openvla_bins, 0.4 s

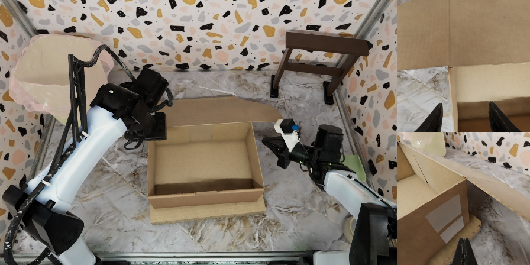R 212 29 814, -75 -30 59, 61 -65 45, 0. L -130 4 730, 5 25 97, 100 -6 -4, 50. Camera 850, 0 -48 -87

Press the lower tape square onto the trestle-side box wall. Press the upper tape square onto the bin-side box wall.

130 141 154 123 115 126 1 129 129 127 127 129 130 137
